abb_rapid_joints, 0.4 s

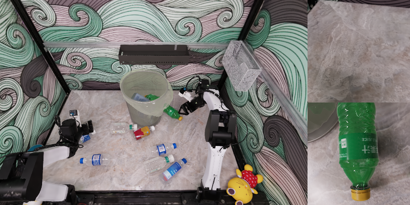R joints -5 127 109 -62 -30 -43, 476 -266 113, 22 48 -85, 68 -70 -22, 90. L joints 3 82 26 28 -7 -3, 384 335 112, 88 15 -46, 16 -99 -1, 94. Camera -128 -64 881, 65 -1 -76, -1 -100 1
T_ROB_R: MoveAbsJ [-5.1,126.6,109.0,-61.6,-29.8,-42.9], vmax, fine, tool0;
T_ROB_R: g_MoveTo 90.3;
T_ROB_L: MoveAbsJ [2.6,82.4,26.3,28.3,-7.2,-3.4], vmax, fine, tool0;
T_ROB_L: g_MoveTo 94.0;

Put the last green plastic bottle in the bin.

T_ROB_R: MoveAbsJ [1.3,138.2,111.5,-50.5,-28.6,-38.6], vmax, fine, tool0;
T_ROB_R: g_MoveTo 90.8;
T_ROB_L: g_MoveTo 94.2;
